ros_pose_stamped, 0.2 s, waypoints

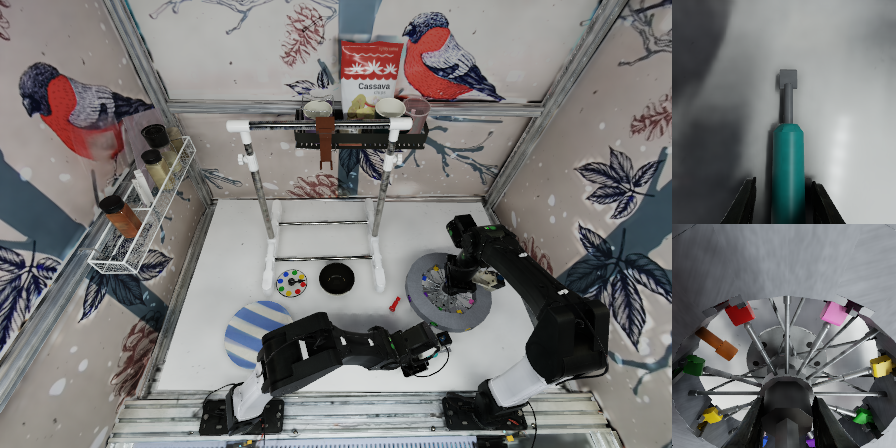R 297 -259 131, 2 1 -100, -99 16 -2, 32. L 140 -168 14, 14 -58 -80, -97 -23 0, 35. Camera -93 87 894, 63 -2 -77, -1 -100 1
right_pose: {position: {x: 0.2972, y: -0.2592, z: 0.1311}, orientation: {x: -0.650, y: 0.760, z: -0.004, w: 0.010}}
right_gripper: {position: 0.0321}
left_pose: {position: {x: 0.1402, y: -0.1682, z: 0.0144}, orientation: {x: 0.744, y: -0.589, z: 0.247, w: 0.194}}
left_gripper: {position: 0.0353}

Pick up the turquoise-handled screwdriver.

right_pose: {position: {x: 0.2973, y: -0.2591, z: 0.1312}, orientation: {x: -0.650, y: 0.760, z: -0.004, w: 0.010}}
right_gripper: {position: 0.0000}
left_pose: {position: {x: 0.1388, y: -0.1756, z: 0.0220}, orientation: {x: 0.736, y: -0.587, z: 0.262, w: 0.210}}
left_gripper: {position: 0.0362}
